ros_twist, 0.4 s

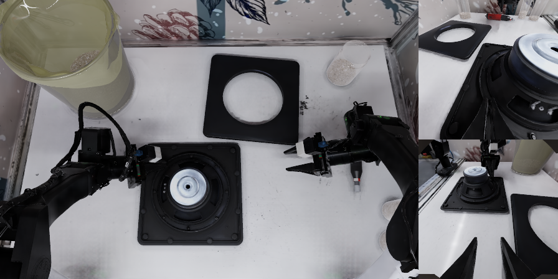R 335 -194 98, -5 88 -48, 100 6 0, 41. L 336 142 48, 17 -84 -51, -98 -21 2, 7. Camera 147 2 848, 31 1 -95, 0 -100 -1

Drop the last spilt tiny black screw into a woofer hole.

right_twist: {linear: {x: 0.000, y: 0.000, z: 0.000}, angular: {x: 0.00, y: 0.00, z: 0.00}}
right_gripper: {position: 0.040}
left_twist: {linear: {x: -0.001, y: -0.005, z: -0.018}, angular: {x: 0.00, y: 0.05, z: 0.00}}
left_gripper: {position: 0.000}
